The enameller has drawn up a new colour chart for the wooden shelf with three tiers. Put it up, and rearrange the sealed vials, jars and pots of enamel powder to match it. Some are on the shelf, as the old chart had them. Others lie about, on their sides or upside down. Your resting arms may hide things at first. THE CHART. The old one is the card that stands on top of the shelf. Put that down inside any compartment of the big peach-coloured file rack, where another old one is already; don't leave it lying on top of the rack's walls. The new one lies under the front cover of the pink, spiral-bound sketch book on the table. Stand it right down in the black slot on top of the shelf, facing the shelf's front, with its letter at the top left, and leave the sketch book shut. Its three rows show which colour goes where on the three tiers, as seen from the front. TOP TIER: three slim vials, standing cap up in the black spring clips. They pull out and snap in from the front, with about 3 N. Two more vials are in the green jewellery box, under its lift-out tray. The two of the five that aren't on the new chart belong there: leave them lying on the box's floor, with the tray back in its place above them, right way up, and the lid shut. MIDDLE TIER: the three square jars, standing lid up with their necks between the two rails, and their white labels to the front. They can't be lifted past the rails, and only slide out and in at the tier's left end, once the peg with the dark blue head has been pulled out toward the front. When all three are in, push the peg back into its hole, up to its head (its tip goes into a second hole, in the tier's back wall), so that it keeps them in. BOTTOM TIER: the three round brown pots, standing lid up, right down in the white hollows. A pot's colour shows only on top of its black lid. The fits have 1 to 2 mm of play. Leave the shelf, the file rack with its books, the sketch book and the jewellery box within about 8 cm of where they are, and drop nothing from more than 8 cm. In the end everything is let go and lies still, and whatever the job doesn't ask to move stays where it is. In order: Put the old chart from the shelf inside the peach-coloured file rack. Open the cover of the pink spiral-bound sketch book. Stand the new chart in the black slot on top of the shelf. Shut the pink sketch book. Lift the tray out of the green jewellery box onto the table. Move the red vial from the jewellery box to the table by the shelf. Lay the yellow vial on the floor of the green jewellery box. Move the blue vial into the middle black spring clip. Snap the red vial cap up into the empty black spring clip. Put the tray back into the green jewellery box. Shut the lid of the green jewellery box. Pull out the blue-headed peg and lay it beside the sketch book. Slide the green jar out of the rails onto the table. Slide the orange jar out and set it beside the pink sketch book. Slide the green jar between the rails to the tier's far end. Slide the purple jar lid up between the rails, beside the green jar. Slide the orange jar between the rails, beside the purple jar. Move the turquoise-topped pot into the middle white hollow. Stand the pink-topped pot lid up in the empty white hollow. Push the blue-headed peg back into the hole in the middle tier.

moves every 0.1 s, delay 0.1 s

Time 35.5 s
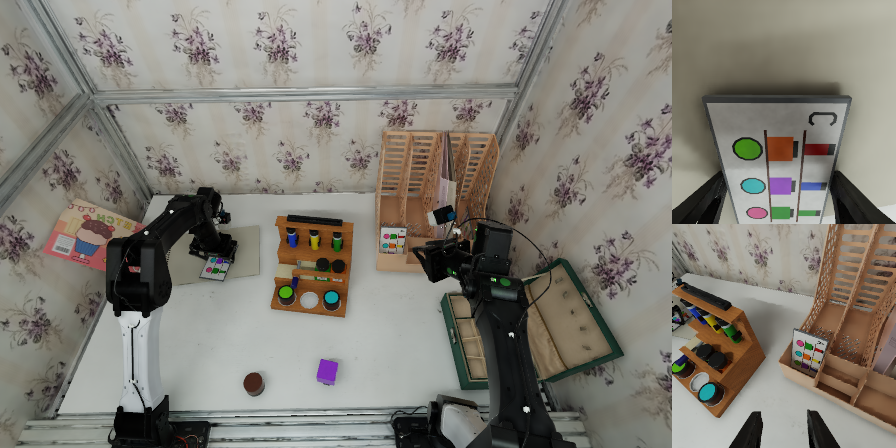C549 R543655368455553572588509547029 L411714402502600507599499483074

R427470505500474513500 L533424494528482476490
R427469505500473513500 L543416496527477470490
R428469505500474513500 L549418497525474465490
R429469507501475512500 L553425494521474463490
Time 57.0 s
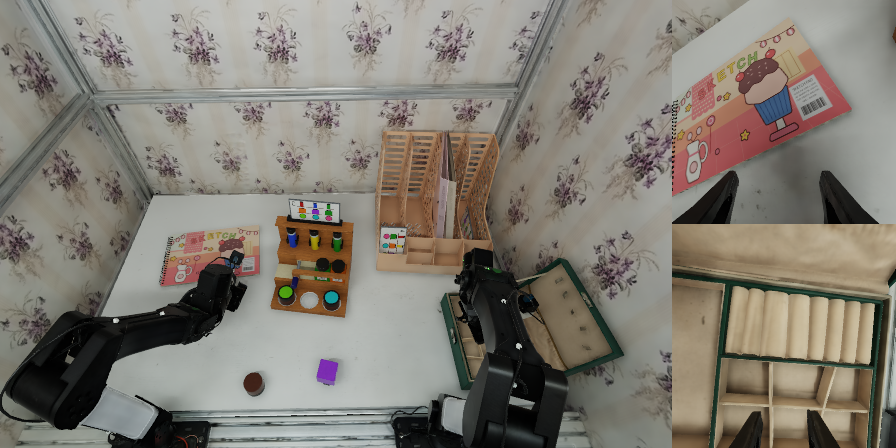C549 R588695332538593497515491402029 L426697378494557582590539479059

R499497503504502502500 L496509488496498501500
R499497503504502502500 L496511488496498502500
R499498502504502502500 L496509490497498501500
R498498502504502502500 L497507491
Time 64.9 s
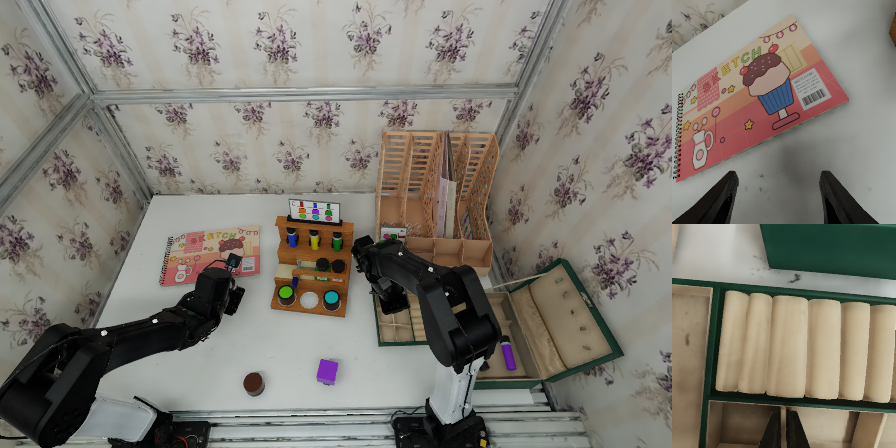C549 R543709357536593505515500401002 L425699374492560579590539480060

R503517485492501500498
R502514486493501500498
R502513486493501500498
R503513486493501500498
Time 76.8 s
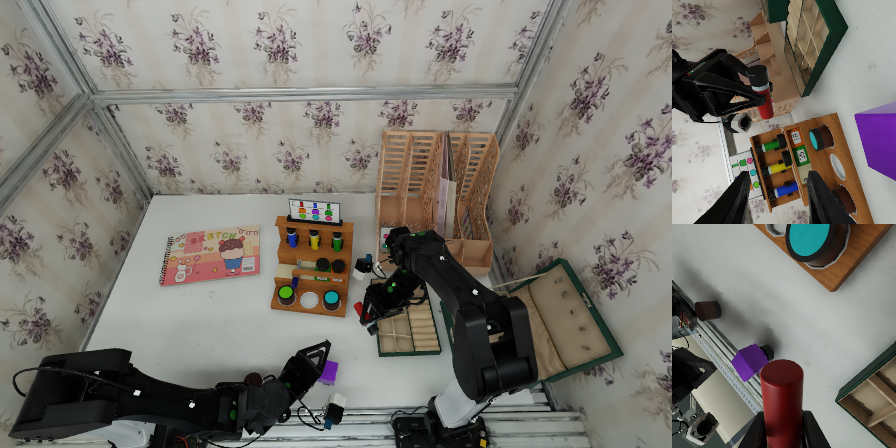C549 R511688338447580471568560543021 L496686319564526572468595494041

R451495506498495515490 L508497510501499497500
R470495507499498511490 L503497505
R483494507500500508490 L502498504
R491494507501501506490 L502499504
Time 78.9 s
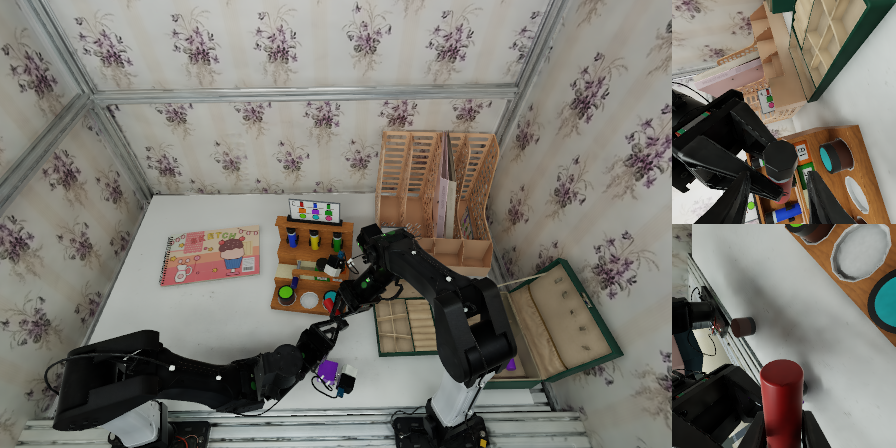C549 R497688341439572469556568547021 L502687334565525572471596492041

R498497494497499502490 L506503503
R496496491496499502490 L505501501
R496496491496499502490 L505501501
R496496491496500502490 L505501501
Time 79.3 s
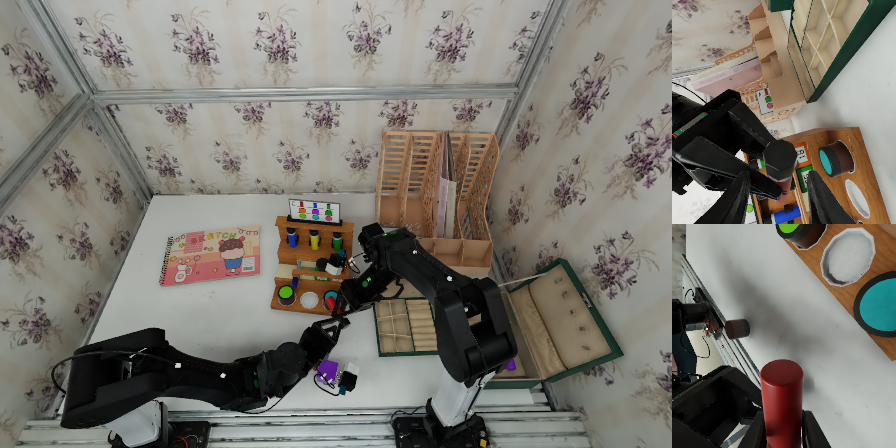C549 R497688342439573470557567548021 L503687334565526572471595492041

R496496491496500502490 L505501501
R496496491495500502490 L505501501
R496496492495500502490 L505501501
R496496491495500502490 L505501501500502500460
R496496491495500502490 L505501501500502500460
R496496491495499502490 L504501501500502500481
R493493489494500504490 L503498501
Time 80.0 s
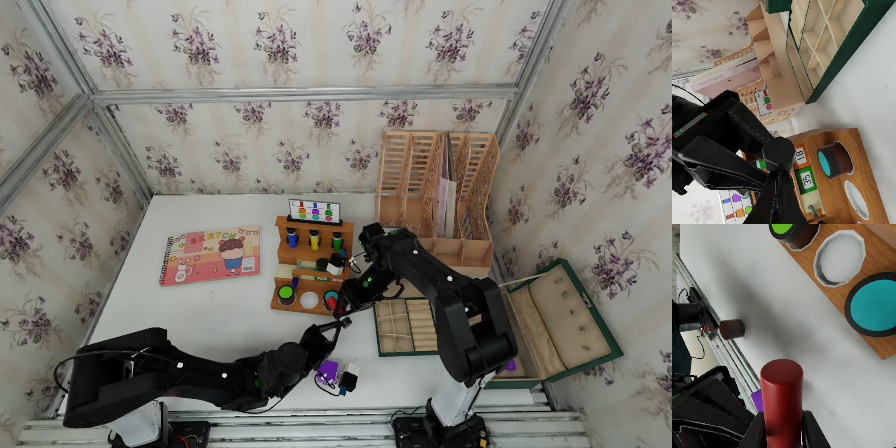C549 R498689343440575471558565549021 L503688334565526571470595492000

R493493489494500504490 L503499501
R493493489494500504490 L503499501
R493493489494500504490 L503499501
R493493489494500504490 L503498501
R493493489494500504490 L503498501
R493493489494500504490 L503498501
R493493489494500504490 L503499501
R493493489494500504490 L503499501
R493493489494500504490 L503498501
R493493489494500504490 L503498501
R493493489494500504490 L503498501
R493493489494500504490 L503498501
R493493489494500504490 L503499501
R493493489494500504490 L503498501
R493493489494500504490 L503498501
R493493489494500504490 L503498501500501499540
R493493489494500504490 L503498501500501499540
R494494490494500503490 L503498501500501499525
R501499496497501500490 L500496502
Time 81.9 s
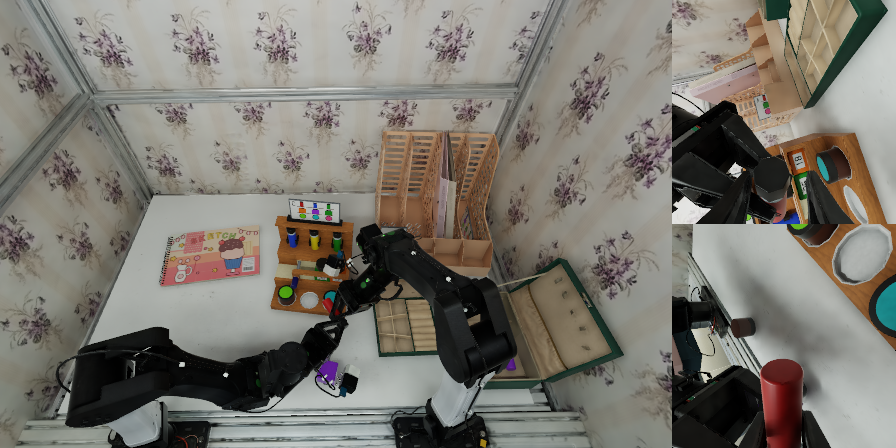C549 R495687340437570467554570547021 L504689334567527569470595492039

R506502501 L498496503
R507503502501501497490 L497496504
R507504502501501497490 L496498505501497500500
R506504502501500497490 L494499506501496500500
R505504501501500497490 L485498497500495501500
R505504501501500497490 L477497489500494502500
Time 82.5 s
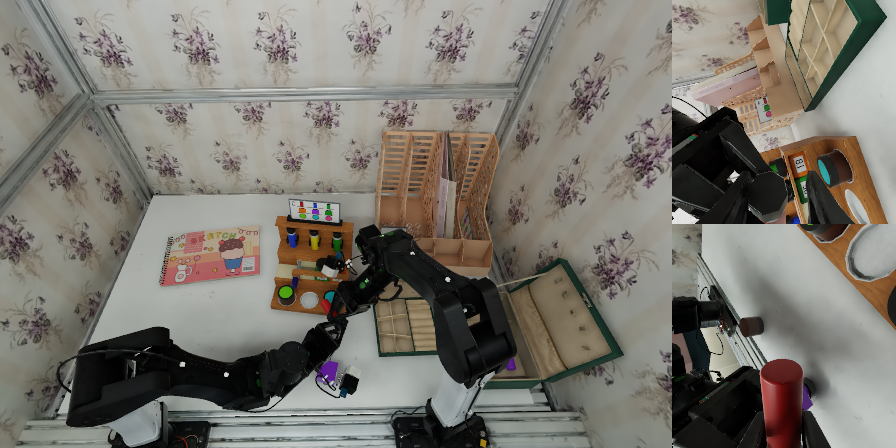C549 R495686339436568465553572545021 L505689333568527568470595493039

R504504501501500497490 L472493480500496501500
R503503501 L472488474500498499500
R501501503 L480493482
R498499506503500501490 L487503488
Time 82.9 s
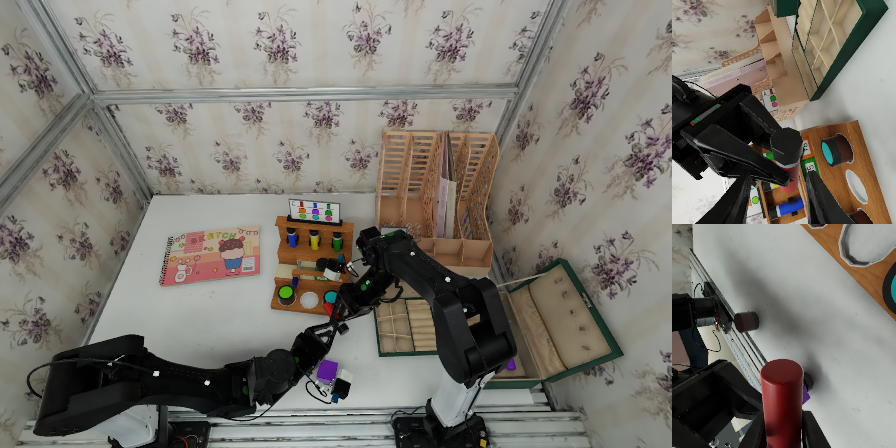C549 R496688338439570464556571543021 L499683330567523571473596494039

R497497506503500502490 L492513491498501504500
R497497506503500502490 L493516491498501505500
R497497506503500502490 L494515491498501505500
R497497506503500502490 L495514491498502504500
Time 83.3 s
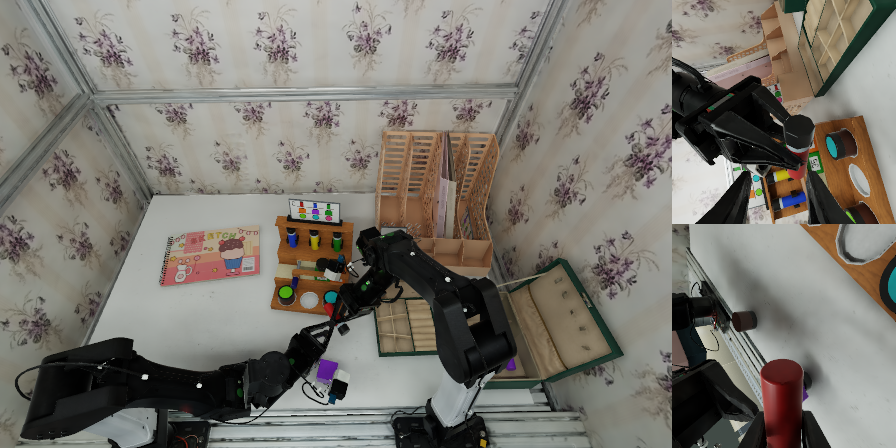C549 R497688338439571464556570543021 L498682329566522572474596494039

R497497505503500502490 L496512493498502504500
R497497504 L497507495
R498497503 L500501497
R498497502 L501498498
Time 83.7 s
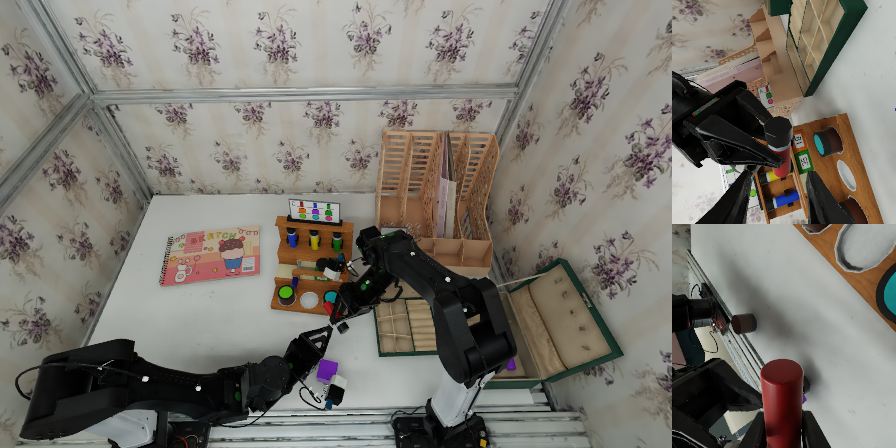C549 R496688339438571466556570545021 L496685327566526571470595493039

R499498501
hold
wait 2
L498498485502498499500
L496497471504496499500
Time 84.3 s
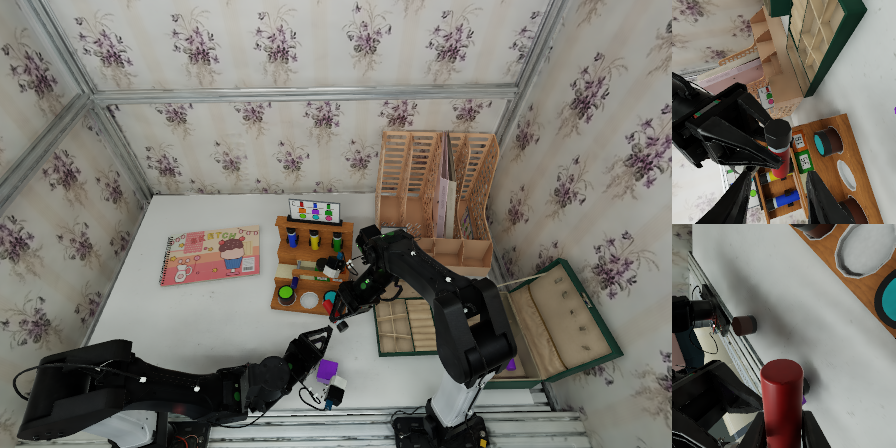C549 R496687339438571466555570546021 L496685326566526570470595493039

L502501480504496500500
L506505503503495501500
L504504518502493500500
L504501515502494500500
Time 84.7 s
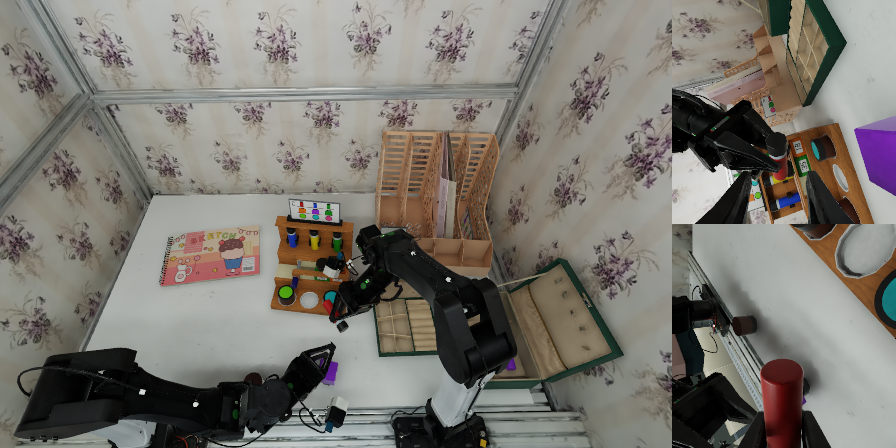C549 R496687339438571466555570546021 L497687319567526570468595495039

L504494509502496498500
L504492507502497497500
L504493507502497497500
L504493507502497498500
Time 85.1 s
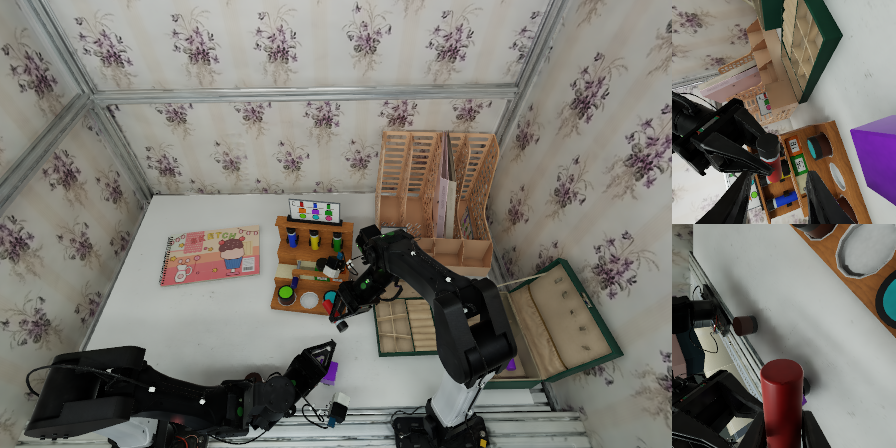C549 R496687339438571466555570546021 L498688320565526571468595495039

L503495506502498498500
L501497504
L500500502
hold
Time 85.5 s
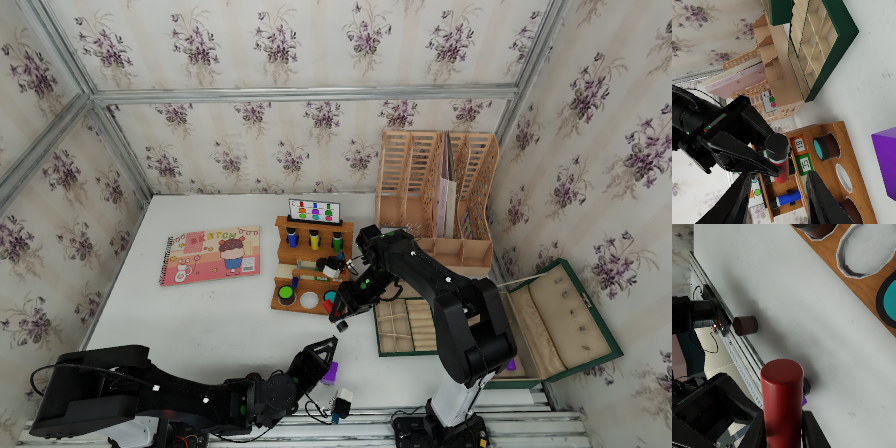C549 R496687339438571466555570545021 L499686322565523573471595496039

hold
hold
hold
L501501509497503500500
L503500518494506498500
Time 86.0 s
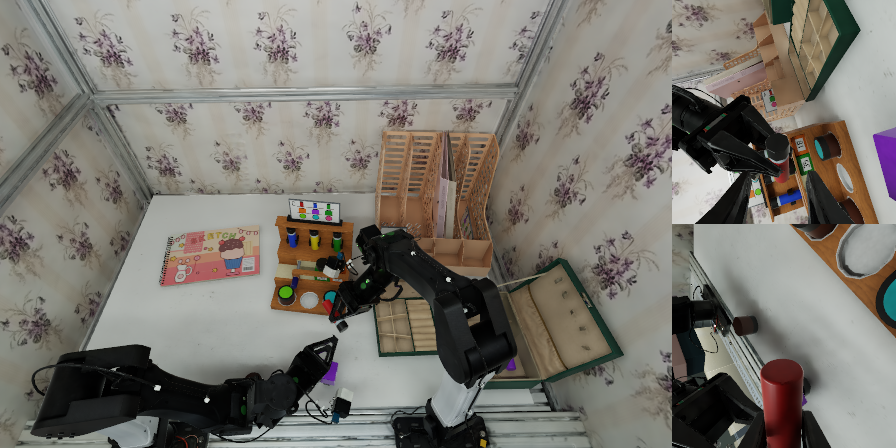C549 R496687339438571466555570545021 L499686323564523573470595496039

L509501525495505498500
L518500524496504497500
L522503515497504499500
L519506510498504500500
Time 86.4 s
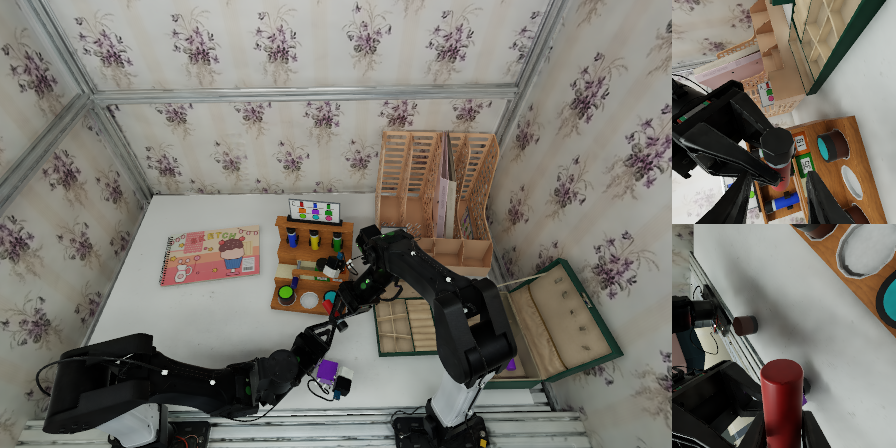C549 R496687340438571467555570546021 L501687333563525574472596492039

R499499497 L512504503498504500500
R497499495 L508503499499504500500
R496498493497498501490 L507502497499504500500
R496498493497498501490 L507502497499504500500
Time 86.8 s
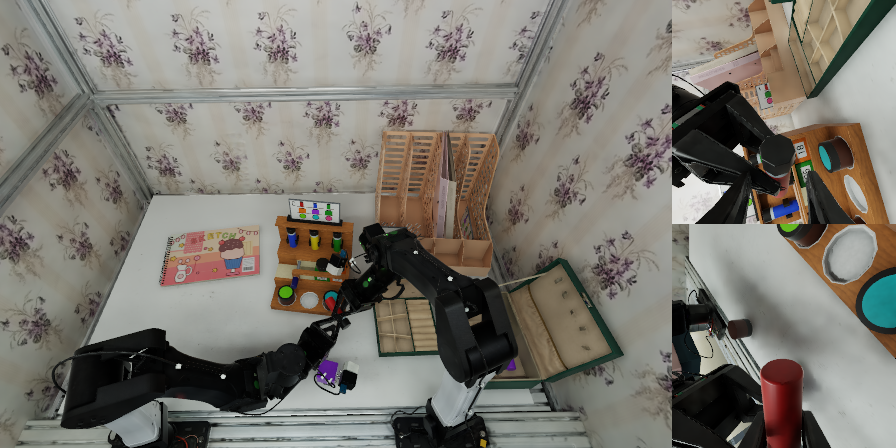C549 R497688341438572469557568546021 L502687335563525574472596491039

R496498493497498501490 L507502497499504500500
R496498493497499501490 L507502497499504500500
R496498493497499501490 L507502497498504500500
R496498493497499501490 L507502497498504500500
R496498493497499501490 L507502497498504500461
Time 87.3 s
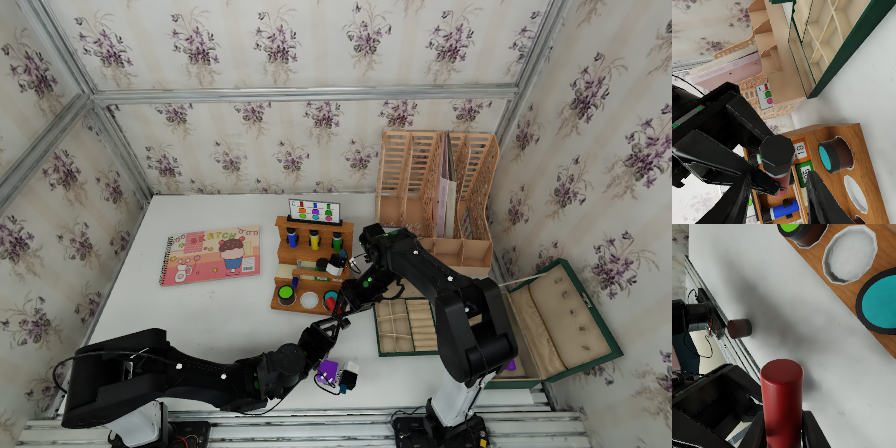C549 R498688341438572469556568547021 L502687335563525574472596492039

R496498493497499501490 L507502497498504500461
R496497492496499502490 L505504497498504501482
R495496491494500503490 L506501498499504500500
R495495491494500503490 L506501498499504500500
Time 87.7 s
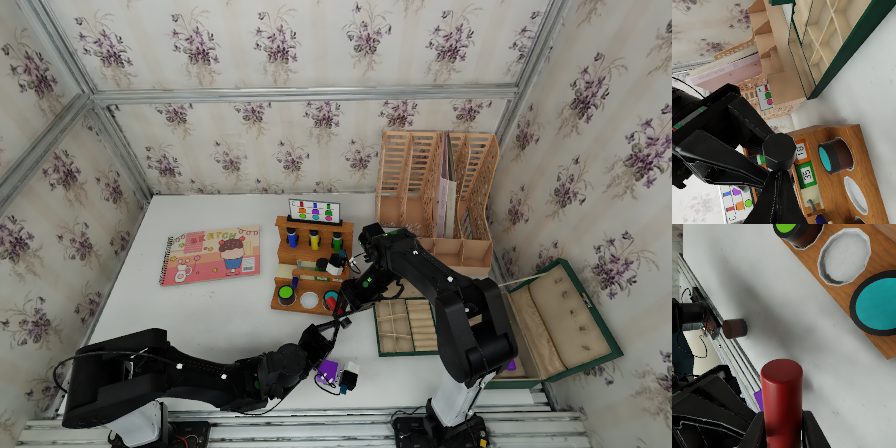C549 R498689342440574470557566549021 L502687335563525573472596492000

R495495491494500503490 L506501498499504500500
R495495491494500503490 L506501498499504500500
R495496491494500503490 L506501498499504500500
R495495491494500503490 L506501498499504500500
R495495491494500503490 L506501498499504500500
R495496491494500503490 L506501498499504500500
R495496491494500503490 L506501498499504500500
R495496491494500503490 L506501498499504500500
R495495491494500503490 L506501498499504500500
R495495491494500503490 L506501498499504500500
R495495491494500503490 L506501498499504500500
R495495491494500503490 L506501498499504500500
R495496491494500503490 L506501498499504500500
R495496491494500503490 L506501498499504500500
R495495491494500503490 L506501498499504500540
R495495491494500503490 L506501498499504500540
R495496492495500503490 L506499498499503499525
R500500496496501500490 L503495501
R505503501498502498490 L500496502
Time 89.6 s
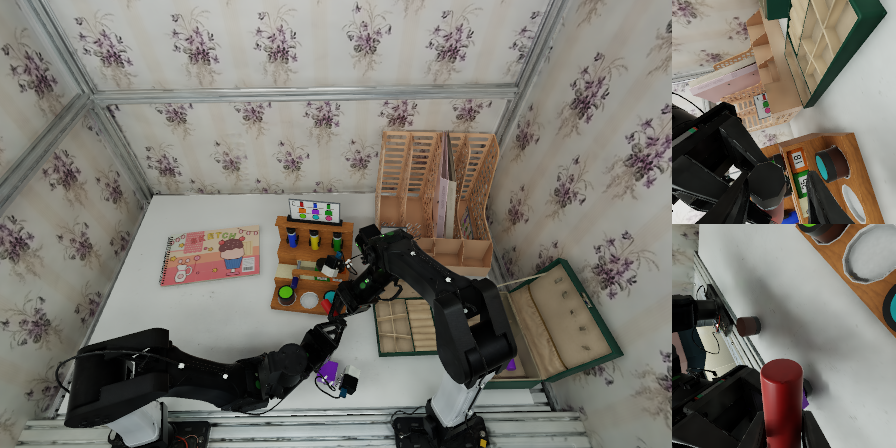C549 R495686339436569466552571547021 L504689333567527570471595492040

R507505503500502496490 L498497503
R507505503501501496490 L496499504500497500500
R507505503501501496490 L495500505500496500500
R506505503501501497490 L486499496500495501500
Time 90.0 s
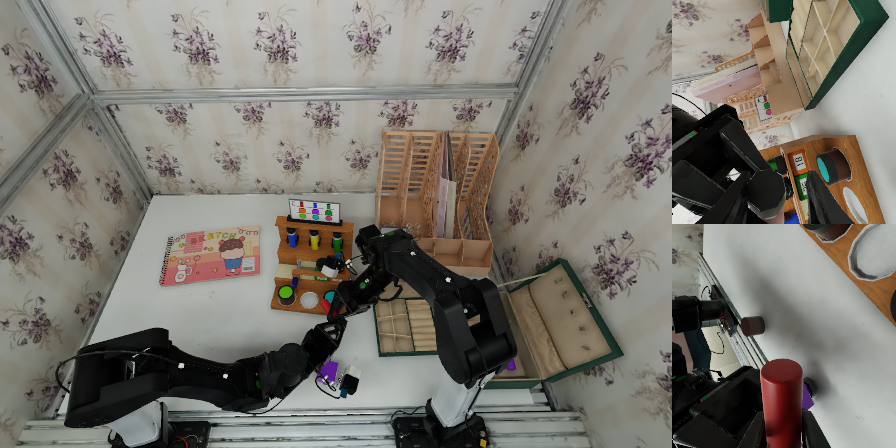C549 R495686339436568465552572545021 L504688333567527569471595492039

R505505502501500497490 L477498488500495502500
R505505502501500497490 L473493480500496501500
R503504503 L472489474500499499500
R501503504 L480493480
R499502505 L488502485
